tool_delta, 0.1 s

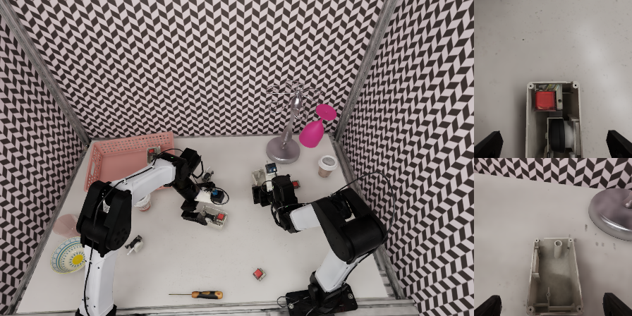R 105 803 557, -26 48 84, 96 0 29, 88. L -93 803 447, 53 82 -19, -35 1 -94, 88. Camera 874, 0 76 65, 100 0 0

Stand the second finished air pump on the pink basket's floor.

R500500500500500500501 L500499516500500500501
